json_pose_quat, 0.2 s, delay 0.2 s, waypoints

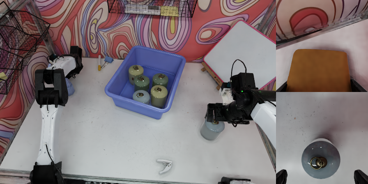R 264 -304 140, 36 0 -93, -1 -100 0, 93. L 563 478 17, 21 73 -65, 94 -33 -8, 75. Camera -123 -3 736, 64 4 -77, 6 -100 0
{"right": {"position": [0.264, -0.304, 0.140], "rotation": [0.000, -0.983, 0.003, -0.183], "gripper": 0.093}, "left": {"position": [0.563, 0.478, 0.017], "rotation": [0.267, -0.752, -0.512, -0.319], "gripper": 0.075}}

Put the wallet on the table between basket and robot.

{"right": {"rotation": [-0.002, -0.983, 0.006, -0.181], "gripper": 0.094}, "left": {"position": [0.565, 0.443, 0.077], "rotation": [0.263, -0.744, -0.501, -0.356], "gripper": 0.055}}
